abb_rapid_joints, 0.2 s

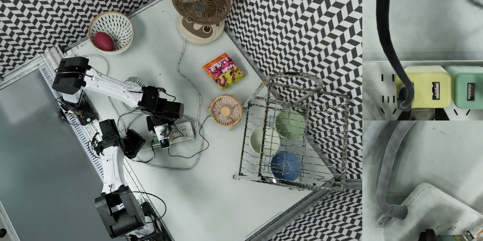R joints 78 106 66 -46 29 -38, 146 7 43, 48 -4 -88, 80 44 42, 0. L joints -45 110 76 -44 19 63, 244 -13 69, -9 -39 -92, -94 33 -4, 21. Camera 214 -183 1089, 11 17 -98, 84 -54 0
T_ROB_R: MoveAbsJ [78.4,105.7,65.7,-45.6,29.4,-37.8], vmax, fine, tool0;
T_ROB_R: g_MoveTo 0.0;
T_ROB_L: MoveAbsJ [-44.5,110.2,76.2,-44.0,19.1,63.2], vmax, fine, tool0;
T_ROB_L: g_MoveTo 21.4;

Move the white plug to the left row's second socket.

T_ROB_R: MoveAbsJ [78.5,107.1,65.0,-47.2,27.3,-37.6], vmax, fine, tool0;
T_ROB_L: MoveAbsJ [-44.4,110.6,76.3,-44.0,19.3,63.0], vmax, fine, tool0;
T_ROB_L: g_MoveTo 10.5;
